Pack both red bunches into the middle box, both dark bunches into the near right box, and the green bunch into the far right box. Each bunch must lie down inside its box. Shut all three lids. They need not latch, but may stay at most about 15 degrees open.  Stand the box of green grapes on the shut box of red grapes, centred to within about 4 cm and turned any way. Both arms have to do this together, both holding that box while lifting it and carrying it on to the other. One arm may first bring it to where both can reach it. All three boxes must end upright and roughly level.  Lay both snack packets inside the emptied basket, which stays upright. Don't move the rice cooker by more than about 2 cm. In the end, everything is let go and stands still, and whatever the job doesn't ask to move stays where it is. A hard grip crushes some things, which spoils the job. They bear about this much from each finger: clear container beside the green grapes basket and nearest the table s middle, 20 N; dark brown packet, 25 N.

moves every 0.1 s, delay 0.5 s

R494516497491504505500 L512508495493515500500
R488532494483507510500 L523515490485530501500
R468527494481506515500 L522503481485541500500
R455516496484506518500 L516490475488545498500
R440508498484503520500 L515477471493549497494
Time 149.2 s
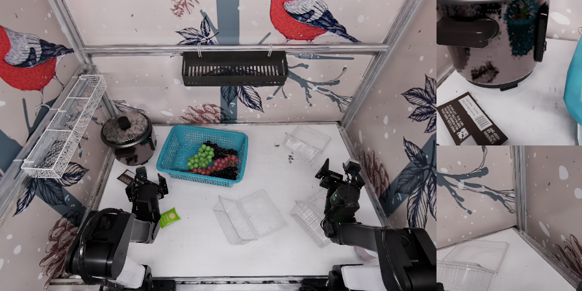C550 R607673371540500592592508461091 L430694369465528590594504535090

R433510498482502521500 L521470472495553496494
R428515496477500521494 L524459473500555495494
R425521494474498521494 L526450472504555493500
R425523493472498520495 L520448471504551492495
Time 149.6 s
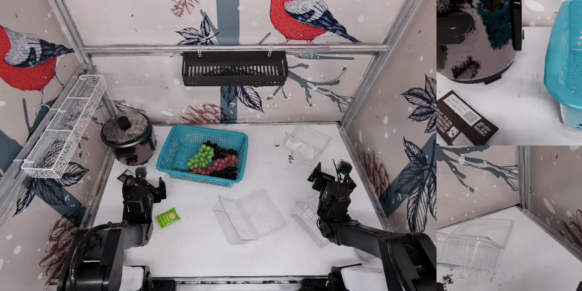C550 R598678371538515591591510460091 L431693366485535593599506514090

R425522492472498520500 L514449471503546492500
R422518492473498520500 L510457470499542493500
R421515492474497520500 L510463466496539495500
R500500500500500500500 L500500500500500500500
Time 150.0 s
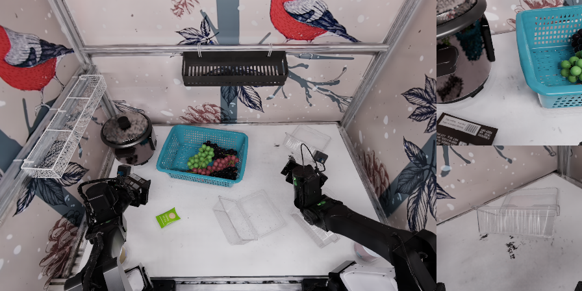C550 R571675374525535590590526465087 L427680360521536591597506475083

R500500500500500500500 L500500500500500500500
R512499499502502497500 L493507508502497499500
R491484507503501501500 L495506507501498499500
R493490503 L499505504
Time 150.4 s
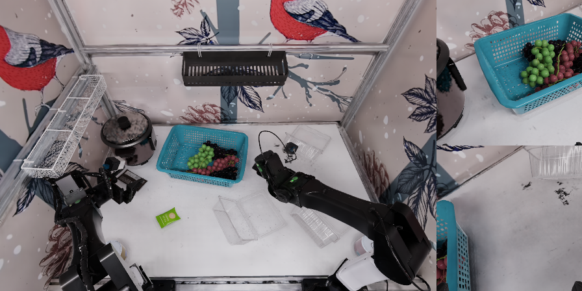C550 R543677376510558581586536464084 L427668356549536580583508445079

R498497501 L499502502
hold
R485497499497501502500 L501502500
R471496497493501505500
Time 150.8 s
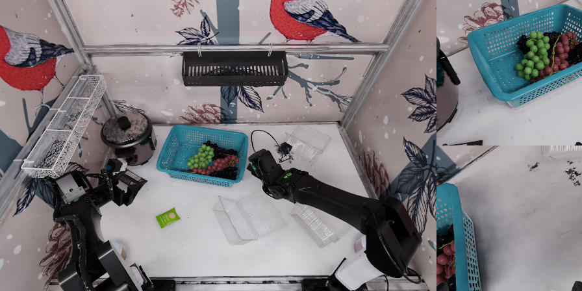C550 R541679375507562578585537463084 L428670355550538578582508444079

R446498496486499512500 L501502500
R430505494479497517500
R422510494476495519495
R421513493476494519495
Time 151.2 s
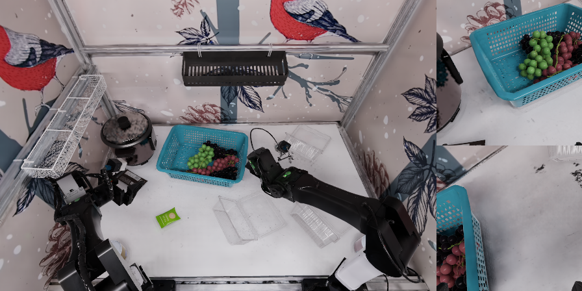C550 R539678376506562579585538464084 L427670356549538579583509444079

R433511493479495516500
R442508495482495514500
R456504499488496510500
R465500504494496507500
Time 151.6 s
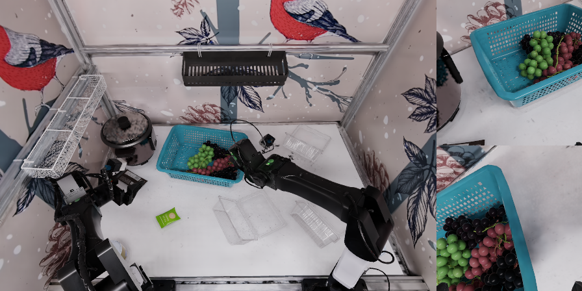C550 R521674378496568573581545462083 L427671356549538579583508445079

R480502501496497503500
R490504497497498501500
R497506495496499500500
R498505495497499500500
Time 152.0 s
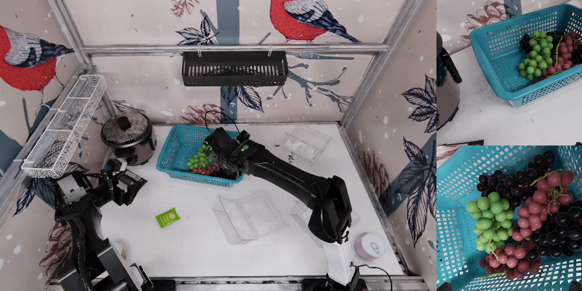C550 R498674380480577561574553459080 L427671356549538578583508445079

R497504496
R497504497
R497504497
R498503498
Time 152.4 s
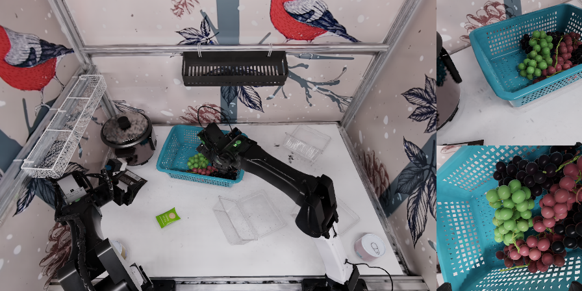C550 R492673382475577559572555459080 L427671356549538578583507445079

R499502499
hold
hold
hold
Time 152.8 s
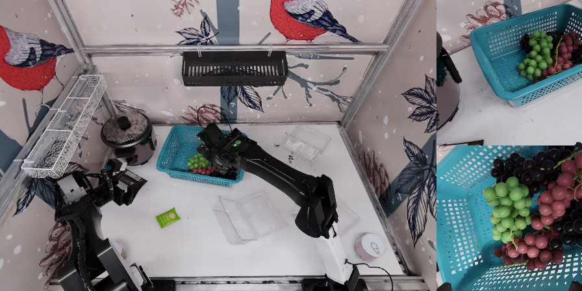C550 R491673381475578558573555458080 L427671356549538578583507445079

R497504512504501499500 L504509495489497502500
R493508524508502499500 L509519489477495504500
R489521538510504497500 L513517488472495508500
R489530549511505495500 L513509488472495511500
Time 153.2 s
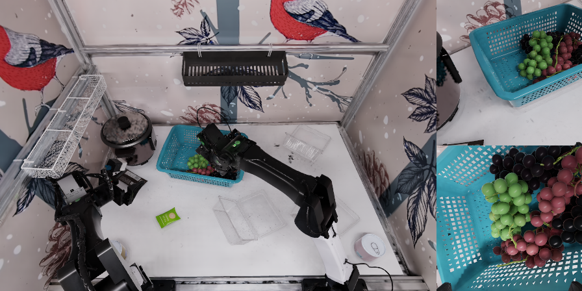C550 R491674381474578557573554458080 L427671356549538578583507445079

R489535554512505495500 L513501490475496513500
R491535554512505495500 L514499491477497514500
R494531547511505498500 L514492497485500512500
R494526540510504500500 L514488504492502510500
R497522527508503501500 L505491504496501506500
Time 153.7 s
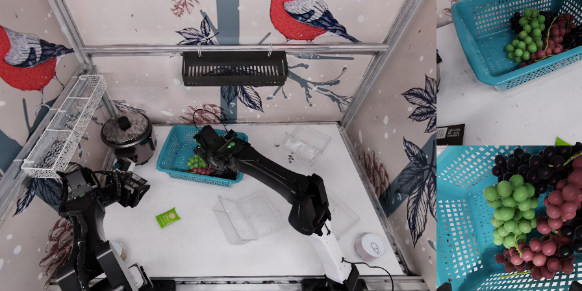C550 R487680386476577559573555459080 L432675354548553569583499444079

R498520521506502501500 L499495503498499504500
R502522515504501500500 L494497501499497503500
R505529512502501498500 L494495502500497502500
R507533511500501495500 L494495502501498502500
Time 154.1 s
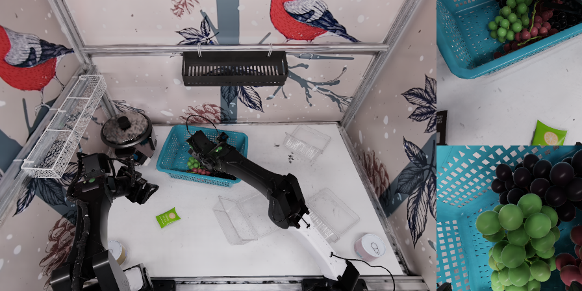C550 R482696398480574564573555460080 L440674353543570556581498441079

R508533513499501494500 L495494503
R509527512499501495500 L495494503
R510523509499502495500 L496495503
R511521505499502495460 L497498501
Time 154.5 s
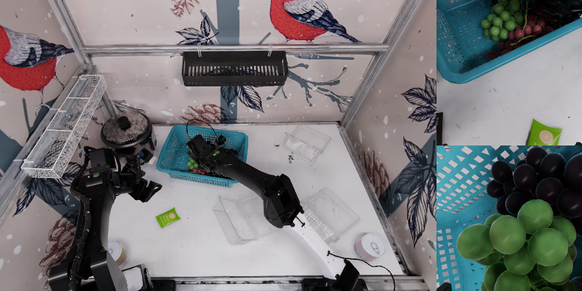C550 R479703402479572567572558461080 L442673354543573553579498439079

R511520505499502495460 L498499500
R510517505499501496460
R510511505500501497465
R509509505500501497472
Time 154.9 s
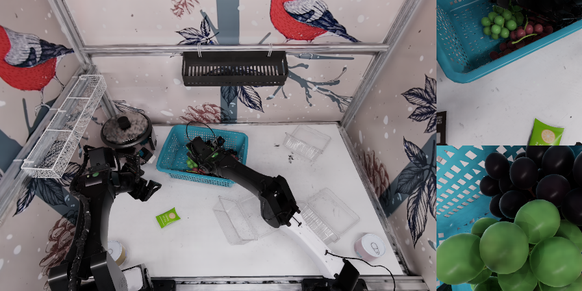C550 R478706405479571567572558461079 L442672354541574554580499440079

R509508505500501497476
R510508503500501496476
R511509502499501496476
R510500502500501496490
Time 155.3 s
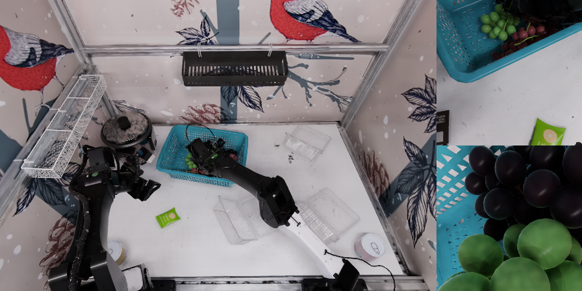C550 R479709405480572566573556460033 L441672354541574554580500440079

R510490502500501497490
R509473503502502499490
R508457504504502500490
R508435503507502503490
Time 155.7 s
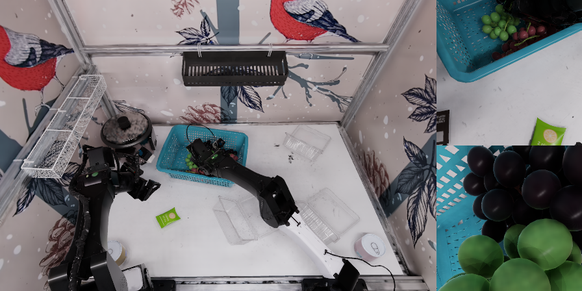C550 R479710405480572567573556461031 L441672354541574554580500440079

R507414504510502507490
R508395504512503512490
R510378505514505516490
R514381507513507520490
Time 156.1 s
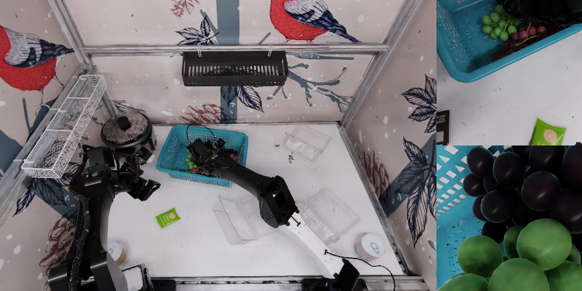C550 R479710405481572567573556461031 L441672354541574554580500440079

R517394506510508522490
R536415507504512524490
R554432507499515526490
R573450506493518525490
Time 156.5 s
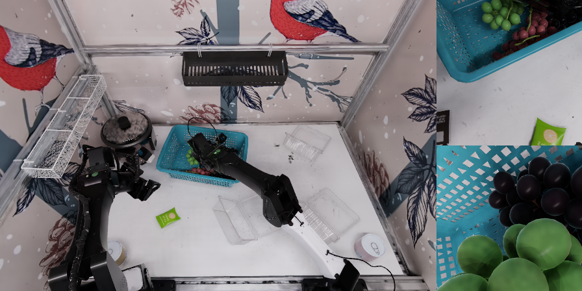C550 R481698405479570569571559462031 L441672354541574554580500440079

R580457508491521526490
R579462507490521526490
R577469503489520525490
R575474499488519524490
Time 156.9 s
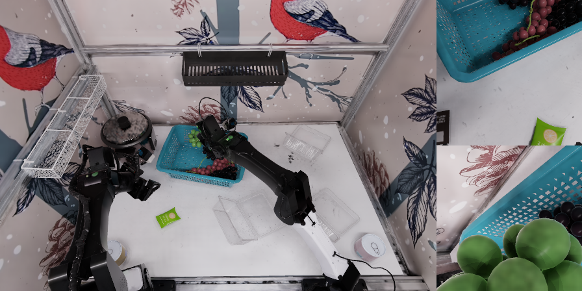C550 R489676408476563574558570459031 L441672354541574554580500440079

R574477497487518523490
R574476497488519523490
R573476496487519523490
R572477495487519522490
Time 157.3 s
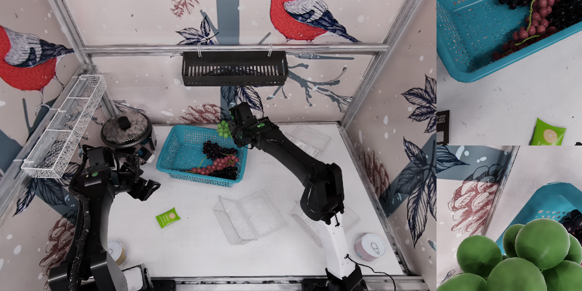C550 R518672413483569570533571438030 L441672354541574554580500440079

R571474496488519522490
R568479501490518521490
R566495504488518520490
R557514506487515517490
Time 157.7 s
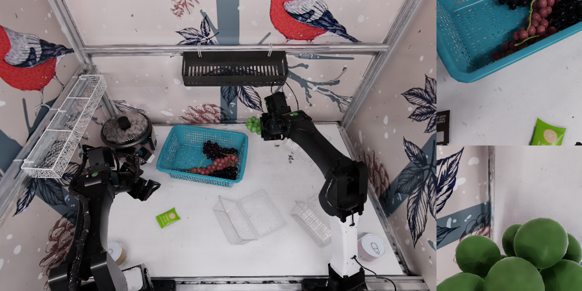C550 R547673416487577562504563423030 L441672354541574554580500440079

R547524506488513514490
R530519504492508509490
R517509506498504505490
R502495504502501504490
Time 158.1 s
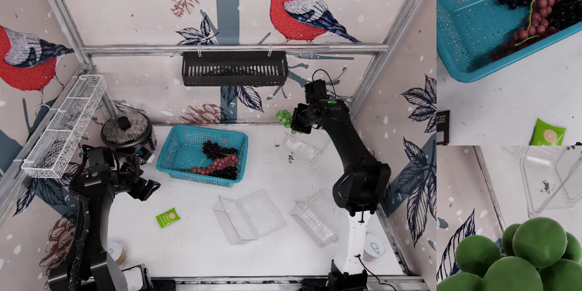C550 R576667419487581558474553420029 L441672354541574554580500440079

R495488502503500503490
R494485502504499503490
R494485502504499503490
R494485502504499503490
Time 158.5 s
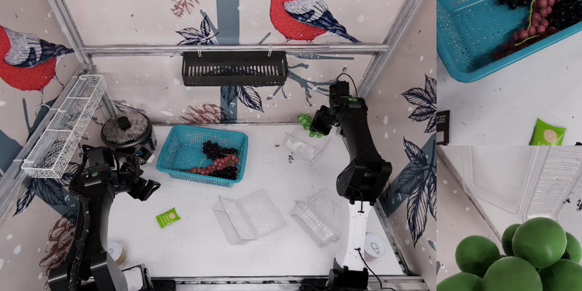C550 R597677423489586549456540420029 L441672354541574554580500440079

R493485502504500503490
R494486502504500502490
R497486502503500501490
R497487502503500501490
R498490501
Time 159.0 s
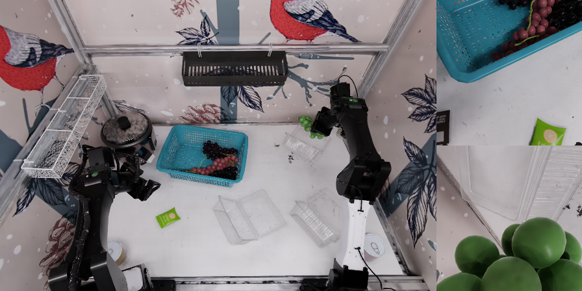C550 R598679423488587548455539419029 L441672354541574554580500440079

R498503498
R498505497
R499505497
R499504498
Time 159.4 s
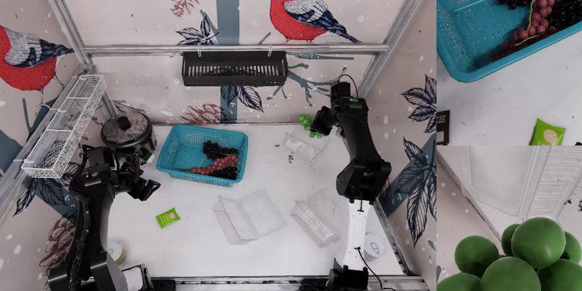C550 R597676424487585551454540421029 L441672354541574554580500440079

R499504498
R499503499
R499502499
hold
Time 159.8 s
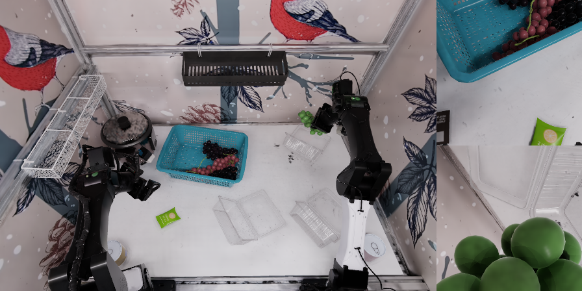C550 R597674425486584552454541421029 L441672354541574554580500440079

hold
hold
hold
R495501501503489499490
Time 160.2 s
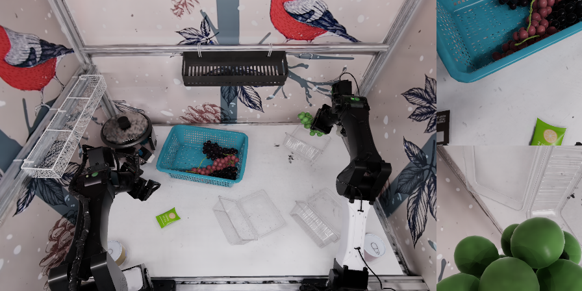C550 R596675424486585551454540421029 L441672354541574554580500440079

R489503501504478499490
R490509500503475500490
R494510500502476500490
R499530497494486500490
R504549494487496500490
R501559487481500500490
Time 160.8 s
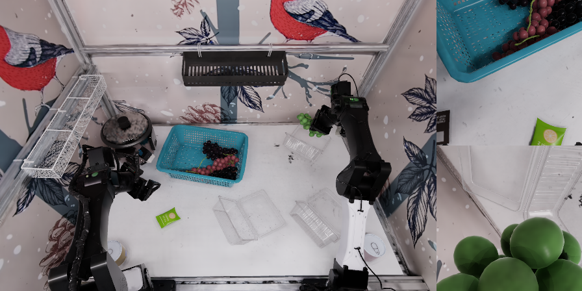C550 R595677424484586549457539419029 L441672354541574554580500440079

R498557482480501500490
R495549480481502500490
R492541479482501500490
R489539483485501500490
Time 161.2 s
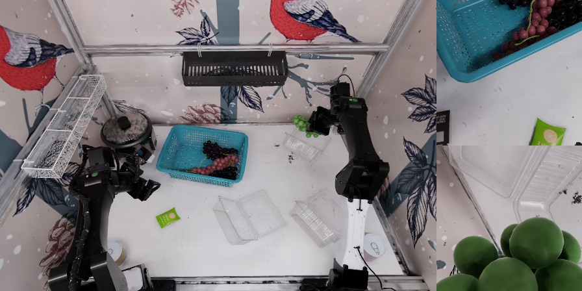C550 R592679423475585546473539412028 L441672354541574554580500440079

R489541486486500500490
R492540488488501499490
R495539491490501499490
R497539489490501499490
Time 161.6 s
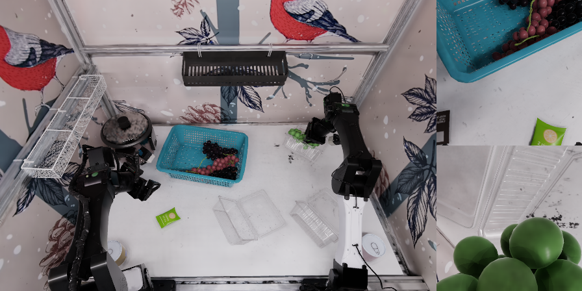C550 R591693419474591531472524407028 L441672354541574554580500440079

R497536489491500499490
R499528491492500499540
R500520493494500499540
R501515496496500499536
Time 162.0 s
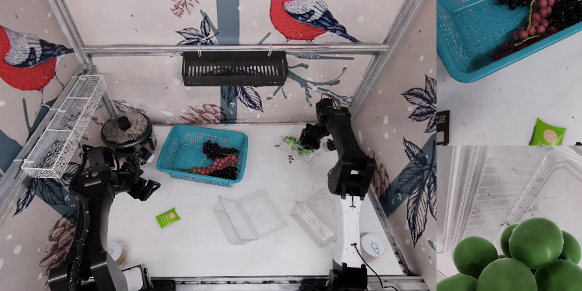C550 R587701416473594522473514405028 L441672354541574554580500440079

R502514496496500499508
R502515493495500499500
R502515490493500499500
R503506487493500499500
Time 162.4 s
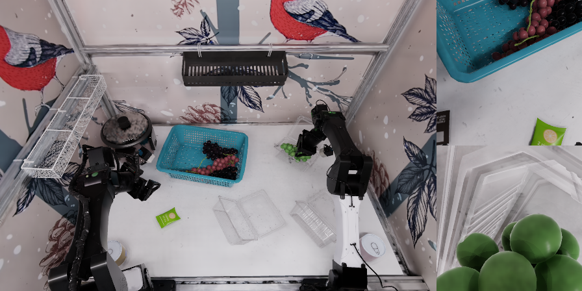C550 R585708414472595516473509404052 L441672354541574554580500440079

R504497485493500499500
R505483488496500499508
R506472492499500499508
R508456500507498498505
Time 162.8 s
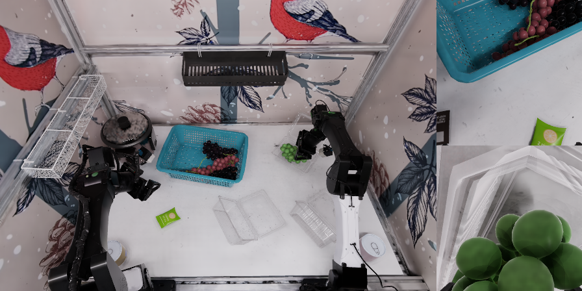C550 R585708414472595516473509404073 L441672354541574554580500440079

R509444505514496497500
R504444505518488493500
R498442506522480489500
R486455504523469483500
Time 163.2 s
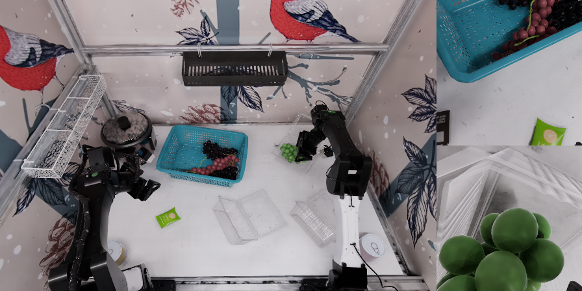C550 R585706412472595513473506404079 L441672354541574554580500440079

R472472502522459479500
R460485499520452477495
R457488499521449476500
R460486500522449476495
